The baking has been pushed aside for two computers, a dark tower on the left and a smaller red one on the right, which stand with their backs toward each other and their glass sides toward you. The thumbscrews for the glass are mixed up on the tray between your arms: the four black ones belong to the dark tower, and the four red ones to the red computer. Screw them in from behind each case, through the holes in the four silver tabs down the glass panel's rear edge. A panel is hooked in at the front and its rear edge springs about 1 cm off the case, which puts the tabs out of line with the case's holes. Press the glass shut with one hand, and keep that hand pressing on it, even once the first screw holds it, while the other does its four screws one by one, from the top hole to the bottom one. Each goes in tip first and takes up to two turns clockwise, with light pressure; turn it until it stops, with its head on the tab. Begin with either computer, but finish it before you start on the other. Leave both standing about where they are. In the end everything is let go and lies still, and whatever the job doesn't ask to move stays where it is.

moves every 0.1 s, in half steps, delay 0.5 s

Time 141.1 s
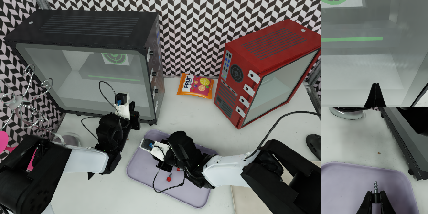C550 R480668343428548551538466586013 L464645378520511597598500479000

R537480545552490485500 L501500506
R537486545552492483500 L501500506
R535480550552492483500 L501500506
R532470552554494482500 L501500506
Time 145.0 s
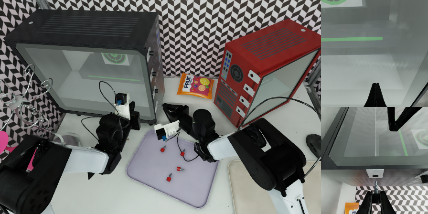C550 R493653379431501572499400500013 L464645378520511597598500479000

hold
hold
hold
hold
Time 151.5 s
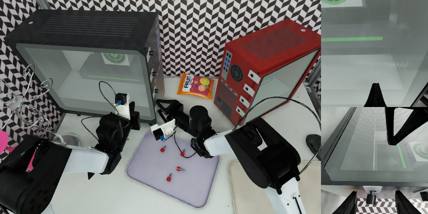C550 R488651380422498562498400494056 L464645378520511597598500479000

R514534496523454479500 L501500506
R516536496525470478482 L501498504
R516536496529484480482 L500498500
R518540496520494485491
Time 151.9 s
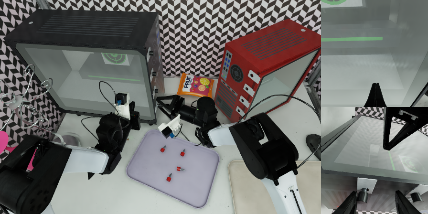C550 R487648381409493541496403475056 L464645378520511597598500479000

R518528499513498492500
R518526501505500493500
R519526503
R519526503
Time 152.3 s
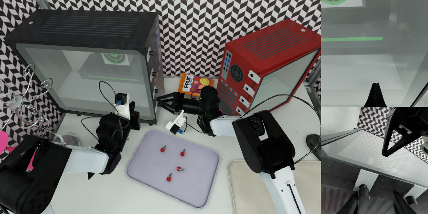C550 R487648381402495522496409458044 L464645378520511597598500479000

R519526503495500497500
R517526504494500497500
R514524502494500497500
R511518505494502497500
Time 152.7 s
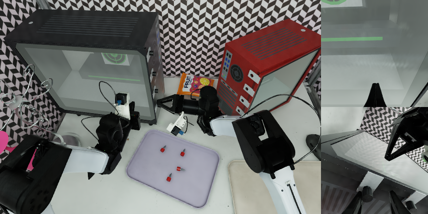C550 R487649381402496520494413451039 L464645378520511597598500479000

R509512505
R505510503
R502508502
hold
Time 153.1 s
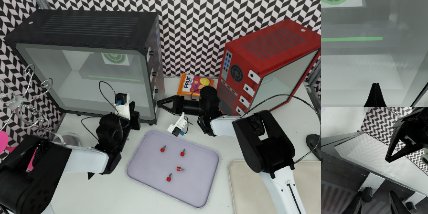C550 R488650380402497518494414450039 L464645378520511597598500479000

hold
hold
hold
R498500502 L501500504
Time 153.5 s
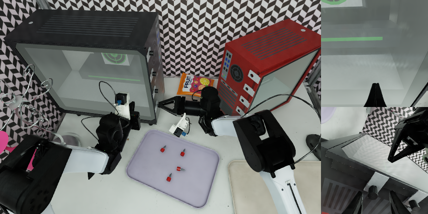C550 R489652380402498517493413451039 L464645378520511597598500479000

R497500505 L501500506
R495498505500502500494 L501500506
R493500505500502500493 L501500506
R493498505502500500490 L501500506
R493496505502500502494 L501500506
R495494505502500502491 L501498506
R493488505504500501493 L501500506
R493484505504500501485 L501500506
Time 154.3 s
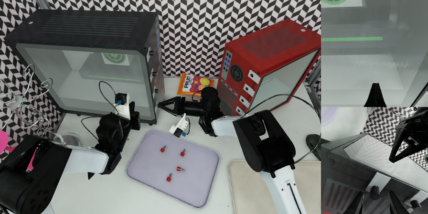C550 R489653380402499518492412452035 L464645378520511597598500479000

R491486505504500501488 L501500506
R493492507500502500494 L501498506
R491492507 L501500506
R491492507 L501498506
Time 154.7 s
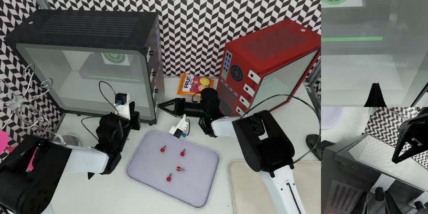C550 R489654380402499518492412453023 L464645378520511597598500479000

R491492507 L501500506
R491492507502504502504 L501500506
R491492507 L501498506
R491492507457502510500 L501500506
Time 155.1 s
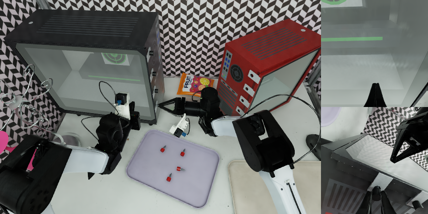C550 R489653380402499518493412452014 L464645378520511597598500479000

R491492507412502518500 L501498506
R491492507374502526500 L501500506
R493492507355502529500 L501500506
R493494507345502532500 L501500506
